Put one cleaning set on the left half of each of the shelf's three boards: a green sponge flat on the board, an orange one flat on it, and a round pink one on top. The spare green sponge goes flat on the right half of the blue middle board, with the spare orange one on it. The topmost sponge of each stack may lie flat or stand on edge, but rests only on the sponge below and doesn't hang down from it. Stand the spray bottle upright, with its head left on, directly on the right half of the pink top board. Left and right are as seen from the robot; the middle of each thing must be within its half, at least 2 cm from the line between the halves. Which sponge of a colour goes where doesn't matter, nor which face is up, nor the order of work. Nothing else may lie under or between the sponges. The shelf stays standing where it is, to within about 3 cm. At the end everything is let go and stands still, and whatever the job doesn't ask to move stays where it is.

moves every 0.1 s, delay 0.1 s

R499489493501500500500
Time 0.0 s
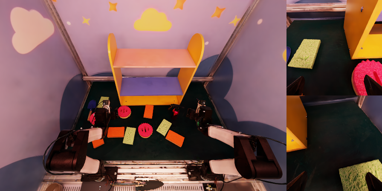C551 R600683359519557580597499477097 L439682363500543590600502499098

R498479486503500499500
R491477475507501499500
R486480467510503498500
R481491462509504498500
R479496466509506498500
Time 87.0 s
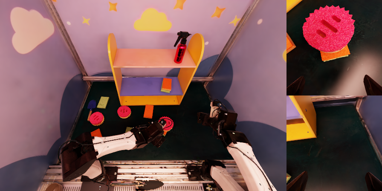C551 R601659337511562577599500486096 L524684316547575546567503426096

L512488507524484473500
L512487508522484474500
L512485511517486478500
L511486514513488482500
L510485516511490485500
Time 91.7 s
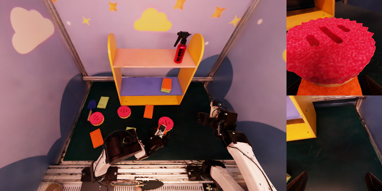C551 R601659337511562577599500486096 L537698327555537575581499441094

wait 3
L500500501500499501460
L500500501500499501460
L500500500500499501460
L499501500500499501460
L498501500500499501460
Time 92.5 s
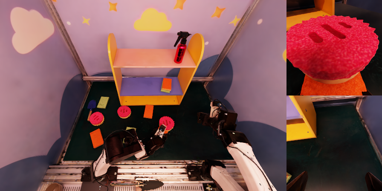C551 R601659337511562577599500486096 L537698327555537575581499441058

L498501500500499501460
L498493500
L498484500
L496469501
L495455502
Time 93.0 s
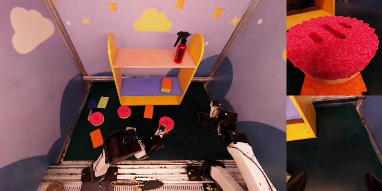C551 R601659337511562577599500486096 L536698327554539575581500442058

L496460502
L496476502
L496495501
L497500501
L498497501
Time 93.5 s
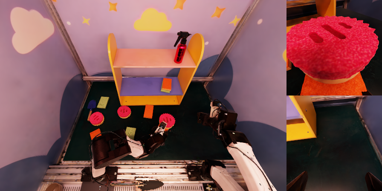C551 R601659337511562577599500486096 L536688327554538575581500442058

L499495501
L500493501
L501493501
L501494500
L501496500
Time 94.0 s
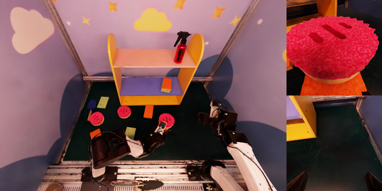C551 R601659337511562577599500486096 L535688328553538576582500442058

L501498499
hold
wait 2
L498487501
L495475502501499499490
L489456504
